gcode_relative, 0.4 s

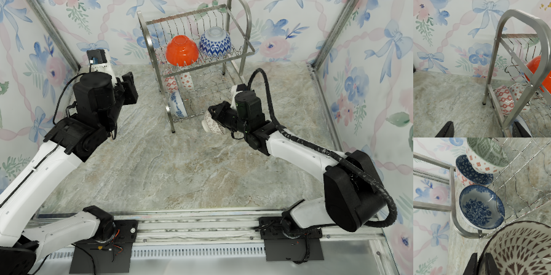R 360 -52 183, 65 61 -45, 0 -59 -81, 8. L 357 206 348, 96 1 -27, 5 -99 12, 53. Camera -105 -19 836, 48 -2 -88, -2 -100 1

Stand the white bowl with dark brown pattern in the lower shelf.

T1 G91 G1 X13.9 Y4.2 Z5.1 A12.1 B2.8 C0.5 S0.0
T2 G91 G1 X0.0 Y0.0 Z0.0 A0.0 B0.0 C0.0 S53.7
